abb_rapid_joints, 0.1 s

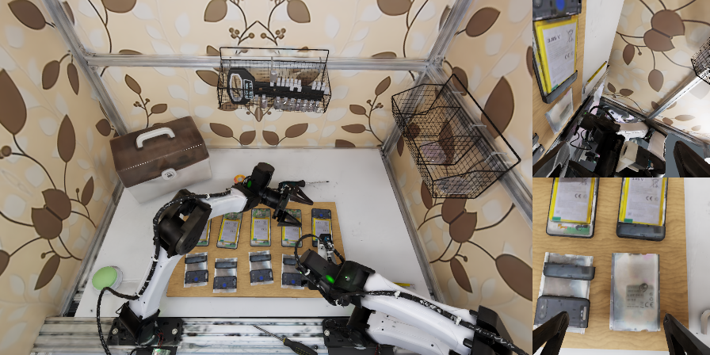R joints 56 51 30 -52 25 52, 154 -203 81, 50 -1 -86, -1 -100 1, 88. L joints -38 135 95 9 72 -83, 323 -158 131, -38 -91 -16, 31 -29 91, 90. Camera -123 -33 894, 61 0 -79, 0 -100 1
T_ROB_R: MoveAbsJ [55.6,50.7,30.0,-51.9,25.2,52.0], vmax, fine, tool0;
T_ROB_R: g_MoveTo 88.0;
T_ROB_L: MoveAbsJ [-38.1,135.1,94.6,8.9,71.6,-82.7], vmax, fine, tool0;
T_ROB_L: g_MoveTo 90.4;

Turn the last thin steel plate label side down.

T_ROB_R: MoveAbsJ [54.0,39.9,24.2,-56.6,23.1,49.1], vmax, fine, tool0;
T_ROB_R: g_MoveTo 88.4;
T_ROB_L: MoveAbsJ [-38.3,131.0,89.3,23.6,71.5,-94.6], vmax, fine, tool0;
T_ROB_L: g_MoveTo 90.2;
